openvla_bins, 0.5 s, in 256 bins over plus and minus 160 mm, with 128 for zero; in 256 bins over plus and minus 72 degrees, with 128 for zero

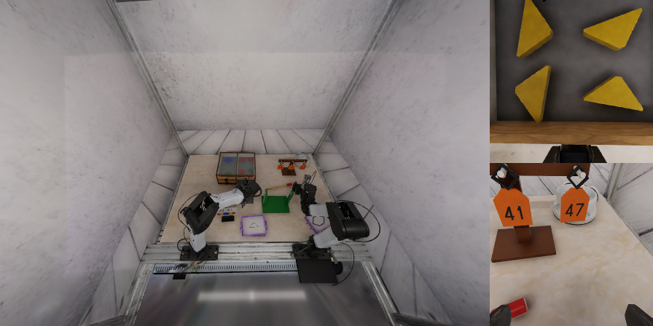R 397 143 939, 25 -44 86, 97 13 -22, 88. L 3 240 918, 0 29 96, 100 1 -1, 20. Camera 902, 0 -65 -76

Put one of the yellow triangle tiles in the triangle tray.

128 128 128 128 128 128 255 130 131 126 127 129 128 111
